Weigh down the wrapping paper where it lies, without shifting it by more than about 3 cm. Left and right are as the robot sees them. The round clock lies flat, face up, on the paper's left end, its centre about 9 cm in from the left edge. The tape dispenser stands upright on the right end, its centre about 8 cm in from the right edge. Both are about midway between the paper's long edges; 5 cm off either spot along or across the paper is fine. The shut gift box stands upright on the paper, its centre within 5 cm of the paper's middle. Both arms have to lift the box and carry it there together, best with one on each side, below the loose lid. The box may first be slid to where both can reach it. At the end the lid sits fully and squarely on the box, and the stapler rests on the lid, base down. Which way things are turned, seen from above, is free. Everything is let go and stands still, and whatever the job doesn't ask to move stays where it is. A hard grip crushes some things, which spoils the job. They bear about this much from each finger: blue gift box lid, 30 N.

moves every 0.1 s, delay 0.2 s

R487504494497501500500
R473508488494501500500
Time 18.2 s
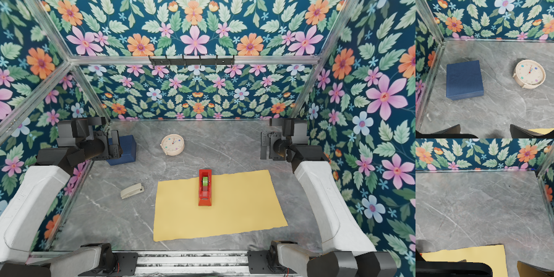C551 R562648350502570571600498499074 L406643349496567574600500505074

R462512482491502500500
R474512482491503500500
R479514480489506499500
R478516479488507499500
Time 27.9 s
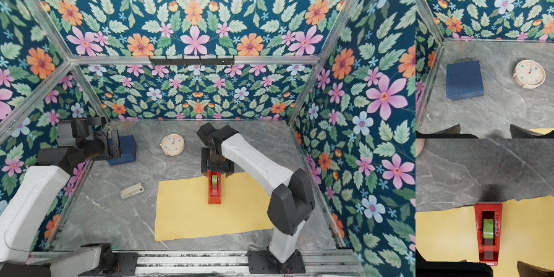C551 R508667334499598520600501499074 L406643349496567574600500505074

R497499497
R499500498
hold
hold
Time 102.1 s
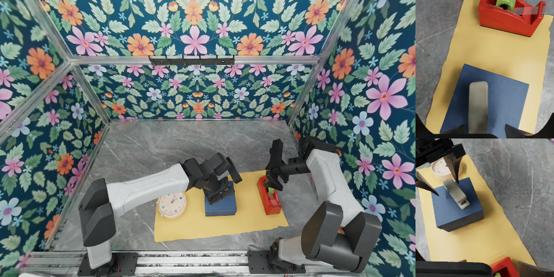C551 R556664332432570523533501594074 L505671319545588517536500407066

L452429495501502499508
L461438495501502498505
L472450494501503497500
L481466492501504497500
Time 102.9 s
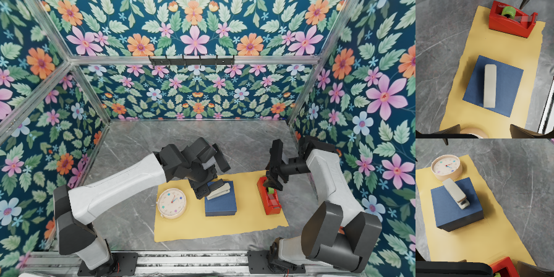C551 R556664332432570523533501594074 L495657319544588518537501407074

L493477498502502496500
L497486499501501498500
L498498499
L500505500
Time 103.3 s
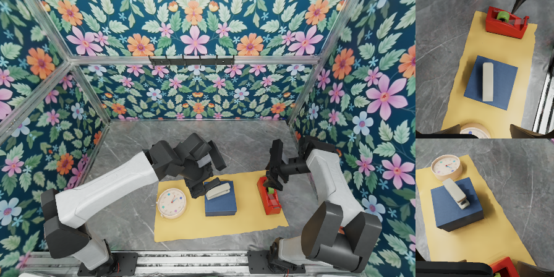C551 R556664332432570523533501594074 L492649318548586519535501406074

L500508500
L501507501
L501507501
L501506501
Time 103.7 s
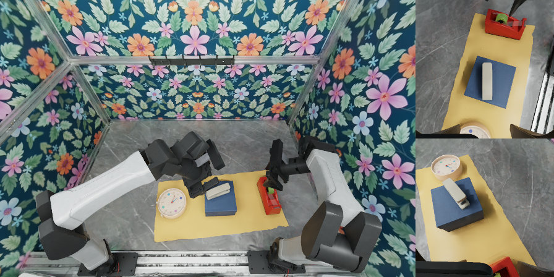C551 R556664332432570523533501594074 L492649318548586518535501406074

L501506501
L501506501
L501506501
L501505501
L501503501
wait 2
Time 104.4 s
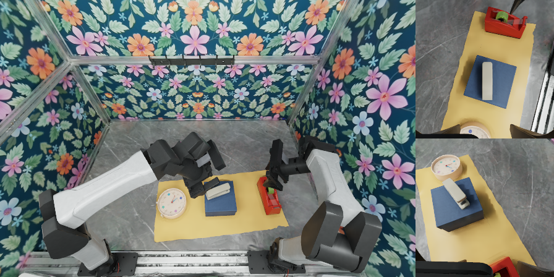C551 R556664332432570523533501594074 L492650318547587518535500406074

hold
hold
hold
hold
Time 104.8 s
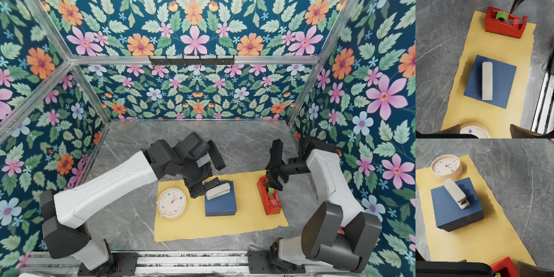C551 R556664332432570523533501594074 L492650318547587518535500406074

hold
hold
hold
hold
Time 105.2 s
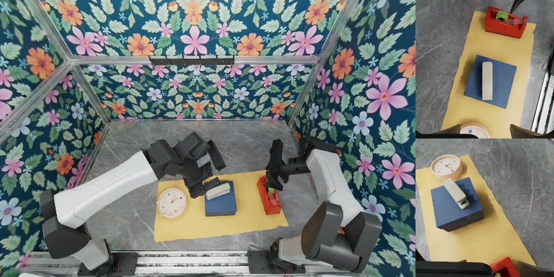C551 R556664332432570523533501594074 L492650318547587518535500406074

hold
hold
hold
hold
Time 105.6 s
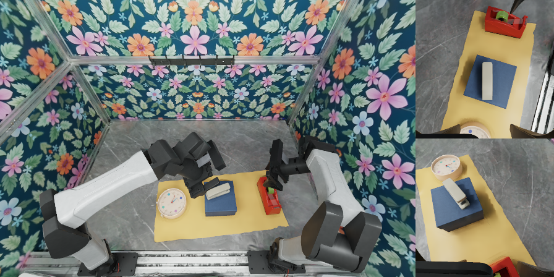C551 R556664332432570523533501594074 L492650318547587518535500406074

done
